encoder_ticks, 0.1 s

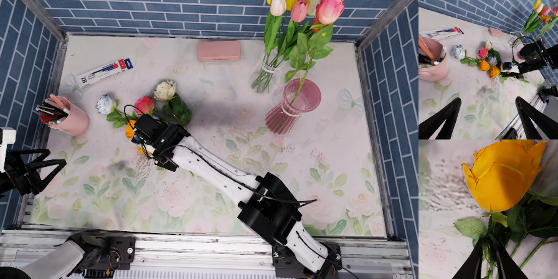R joints 55 138 116 -58 -2 -17, 286 114 29, 7 17 -98, 95 -31 1, 20. L joints 52 82 63 -81 56 67, 236 380 196, 59 -59 -54, -35 -80 49, 92. Camera 146 -9 747, 26 0 -96, 3 -100 1
2677,3613,3372,1387,2026,1854,20,2638,2986,2763,1125,2690,2809,92

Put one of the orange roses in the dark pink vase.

2676,3611,3366,1387,2027,1855,19,2638,2986,2763,1125,2690,2809,92
